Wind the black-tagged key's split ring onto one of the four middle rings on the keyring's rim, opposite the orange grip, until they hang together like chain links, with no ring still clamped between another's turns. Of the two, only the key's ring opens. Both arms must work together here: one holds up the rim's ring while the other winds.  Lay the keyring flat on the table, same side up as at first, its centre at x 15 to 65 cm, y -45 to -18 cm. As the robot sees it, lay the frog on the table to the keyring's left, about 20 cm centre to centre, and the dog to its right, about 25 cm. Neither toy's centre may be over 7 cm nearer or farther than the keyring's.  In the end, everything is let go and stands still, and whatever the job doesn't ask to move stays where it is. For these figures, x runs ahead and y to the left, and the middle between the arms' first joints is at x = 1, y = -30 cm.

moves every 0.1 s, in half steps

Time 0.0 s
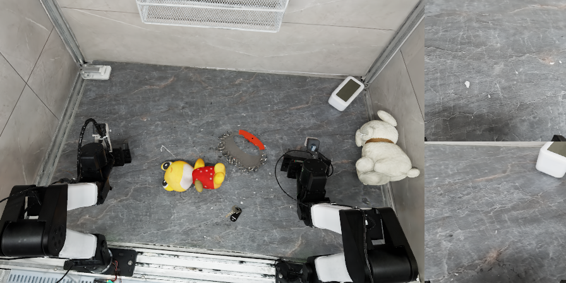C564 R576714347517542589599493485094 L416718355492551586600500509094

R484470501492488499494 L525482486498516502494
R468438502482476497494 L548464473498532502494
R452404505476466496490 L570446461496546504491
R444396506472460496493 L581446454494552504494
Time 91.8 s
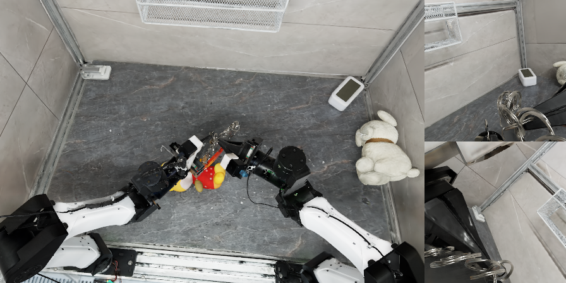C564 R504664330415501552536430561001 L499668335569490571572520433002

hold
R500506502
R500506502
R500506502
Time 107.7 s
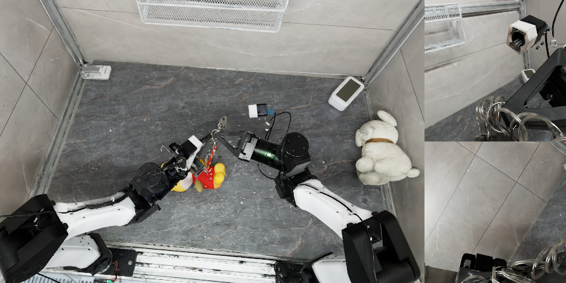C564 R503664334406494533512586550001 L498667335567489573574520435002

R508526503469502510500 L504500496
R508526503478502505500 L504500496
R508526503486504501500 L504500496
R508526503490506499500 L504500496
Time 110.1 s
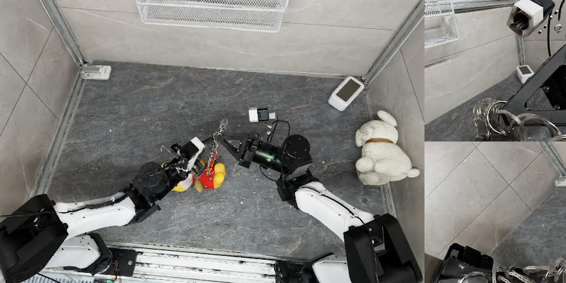C564 R504666333406496534524565572001 L499669334570492571571521433002

R502490504553508476500 L494488502504498496498
R502490506550510474500 L494488502504496496498
R503492510550510473500 L494490504504496496498
R505492514548512471500 L492492505502496496498
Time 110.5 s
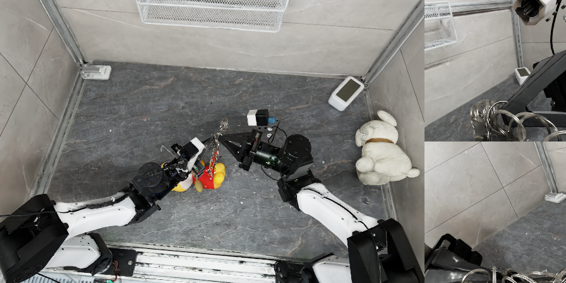C564 R505665333407498535531543585001 L500668334571490570570521432002

R505494516546512469500 L492494507502494496498
R505494516546514469500 L492496507
R507496518544514469500 L492498507
R507498518532512476500 L492500505
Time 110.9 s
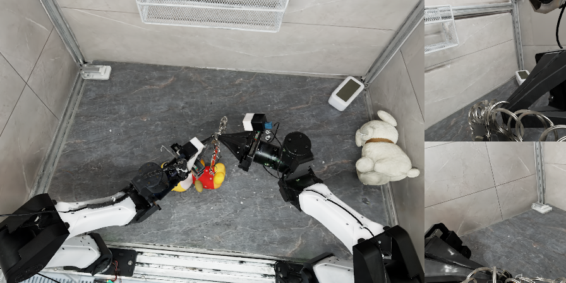C564 R505664333407501537537520591001 L500667334570489570571520432002

R507500518519510485500 L492500505
R507500516509510489500 L494502504
R507500516504510494500 L494500504
R507498516502510494500 L494500504
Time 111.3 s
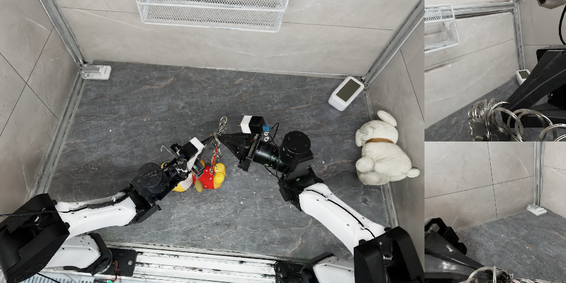C564 R504664333407502537537512592001 L499667334570489571571520433002

R509498515500510496499 L494500504
R509498515500510496500 L496500504
R509498513500510498499 L496500502
R509498513500508500499 L496500502
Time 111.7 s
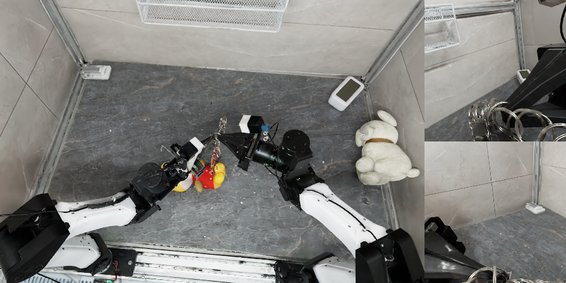C564 R504664333408504538538511592001 L499667334570489571571520433002

R509498513500508500499 L496500502
R509498513500506500499 L496498502
R509498513500506500499 L496498502
R509498511500506502499
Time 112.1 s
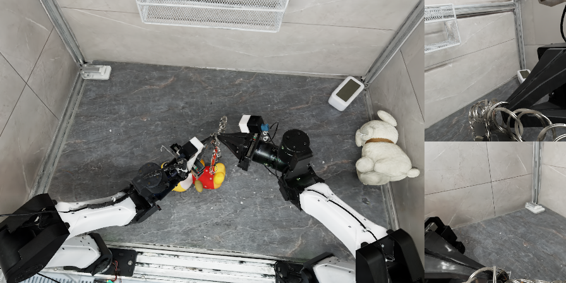C564 R504664333408504538538511592001 L499667334569489571572520433002

R509498511500508502499
R509498511500508502499
R511500513490506507499
R513500513483504513499
R513502515473502518499
R515504515469502522499
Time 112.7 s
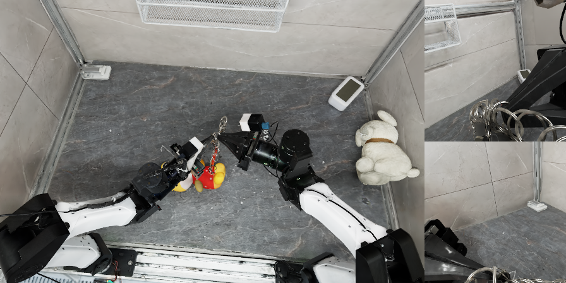C564 R504664333408504538538519591001 L499667334569489571572520433002

R517504517468500524499
R519506517466500524499
R519506515473500520499
R521506515483504513499
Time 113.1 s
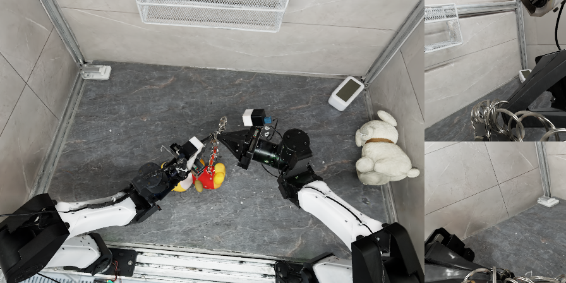C564 R504664333406502535534533588001 L499667334569489572572520434002

R521506515491504509499
R521506515494506506500
R519506515496506506499
R519506515496506506500
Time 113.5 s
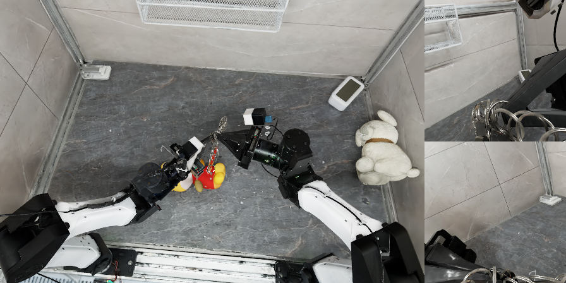C564 R504664333406501535533536587001 L499667334569489572572520434002

R519506515498506504499
R519508515498506504500
R519508515498506504499
R519508515498506504499 L500500500500502502506
R519508515498506504500
R519508515498506504499
R519508515498506504500
R519508515498506504499
R519508515500506504500
R519508515500506504500
R519508515500506504499
R519508515500506504500
R519508515500506504500
R519508515500506504500
R519508515500506504500
R519508515500506504499
R519508515500506504499
R519508515500506504500
R519508515510508497500
R519508515519508491500
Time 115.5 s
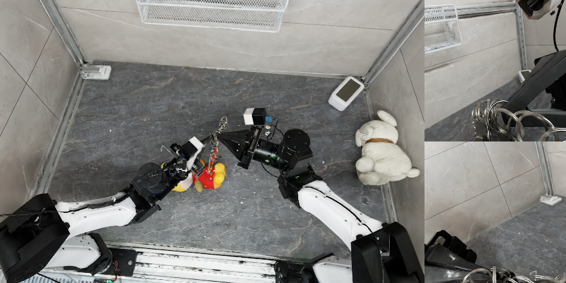C564 R504664333406501535533536587001 L499667334569489572572520434002

R519508515529510486500
R519506515535512482499
R519506515537514479500
R519506517537514477500
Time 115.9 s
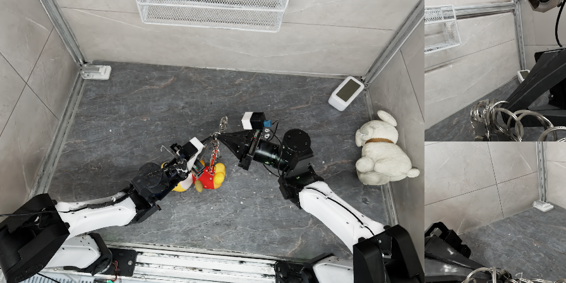C564 R504664333407503536536519591001 L499667334570489571571521433002

R517506517539516477500
R515506519540516475500 L496500504
R515504521540518475500 L494500504
R513504519542518475500 L494500504
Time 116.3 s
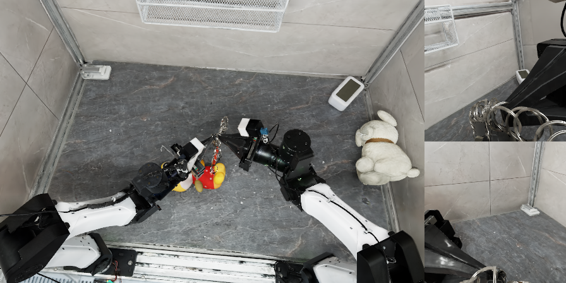C564 R505664333408505539539498592001 L500667334570489570571521432002

R513504519542518475500 L494500504
R513504519542518475500 L494498504
R513504519531514482500 L494500504
R511502513521508489500 L494502504
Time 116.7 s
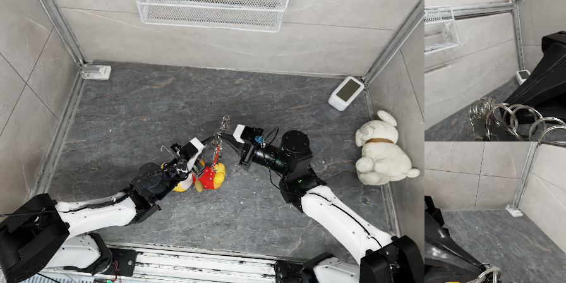C564 R505664334410507544541479589001 L500667334570488570571521433002

R511502513514508493500 L494500504
R511502513508508495500 L494500504
R511502513506508498500 L494502504
R511502513504508498500 L494500504
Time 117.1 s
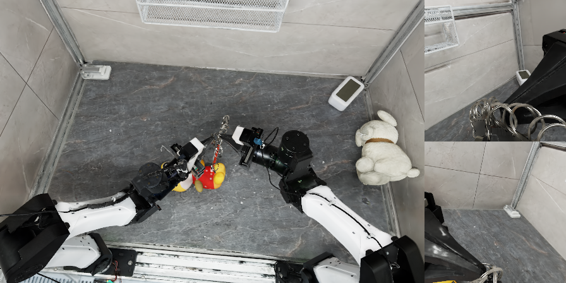C564 R505664334410507544541475588001 L500667334570489570571521433002

R511502513502508500500 L494500504
R511502513502508500499 L494500504
R511502513502508500500 L494500504
R511502513502508500500 L494500504
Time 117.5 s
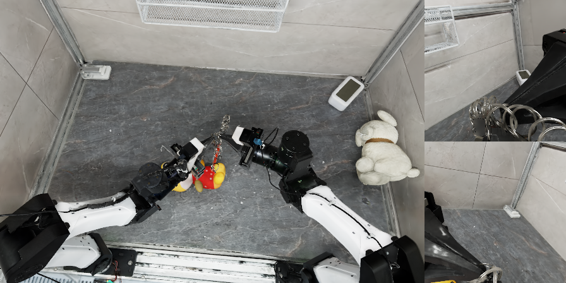C564 R505664334410508544541475588001 L500667334570489570571521433002

R511502513502508500499 L494500504
R511502513502508500499 L494500504
R511502513502508500500 L494500504
R511502513502508500500 L494500504
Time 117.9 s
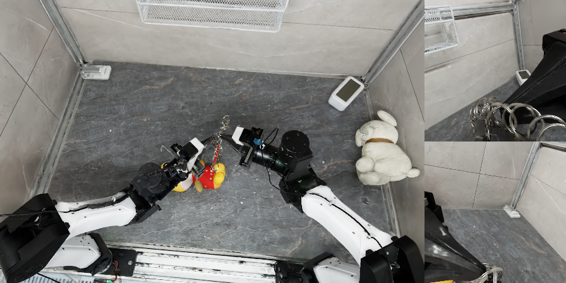C564 R505664334410508544541475588001 L500667334570489570571521433002

R511502513502508500499 L494500504
R511502513502508500499 L494500504
R511502513502508500500 L494500504
R511502513500508500499 L494500504
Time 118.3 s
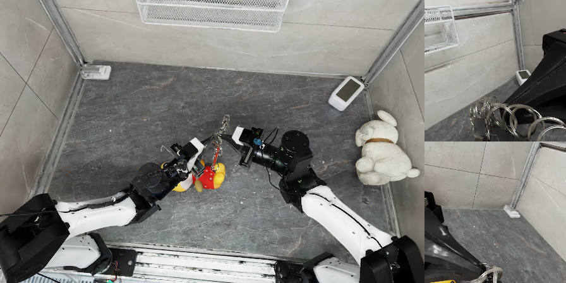C564 R505664334410508544541474588001 L500667334570489570571521433002

R511502513500508500499 L494500504
R511502513500508500499 L494500504
R511502513500508500499 L494500504
R511502513500508500499 L494500504
R511502513500508500499 L494500504
R511502513502508500499 L494500504
R511502513502508500499 L494500504
R511502513502508500499 L494500504
R511502513488506507499 L494500504
R511504513475504516499 L494500504
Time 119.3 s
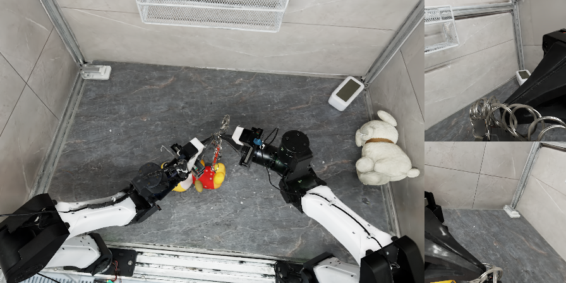C564 R505664334410508544541476588001 L500667334570489570571521433002

R509506513465502522499 L494500504
R509508513458500527499 L494500504
R509508511456498529499 L494500504
R509508509454496531499 L496500502
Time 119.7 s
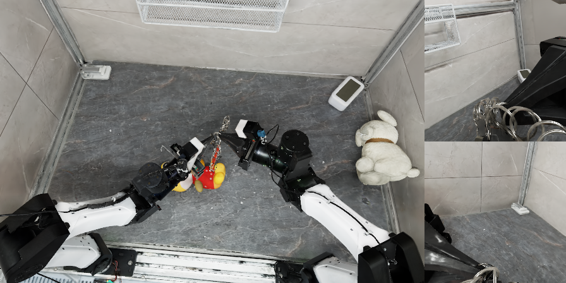C564 R505665334410507543543496590001 L499667334570489571571521433002

R509510507452494533499
R508510505452494533499
R508510501450492533499
R508510501450492533499
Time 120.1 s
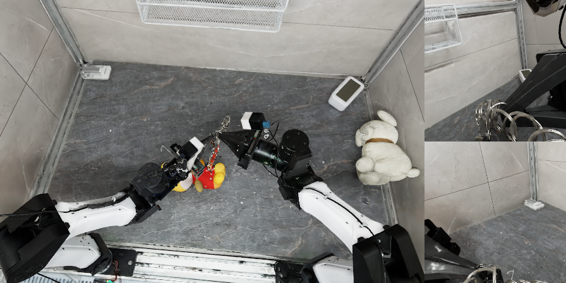C564 R505666335408504540540523589001 L499667334569489572572521434002

R508510499450492535499
R508512497450492535499
R508510497464492527499
R508508497477494518499
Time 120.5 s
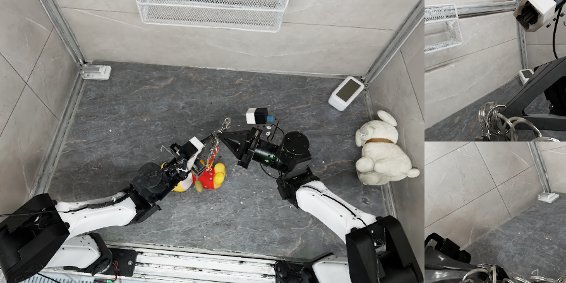C564 R505666335407499538533546582001 L499667334569489572572521434002

R508506497489494511499
R510506497494496506499
R508506497496496506499
R508506497
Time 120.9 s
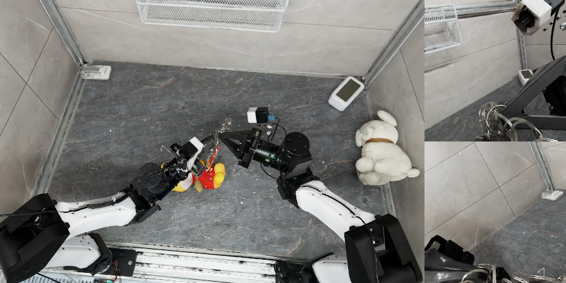C564 R505666335407498537531550581001 L499667334569489571572521434002

R508506497
R506506498
R506506498
R506506500
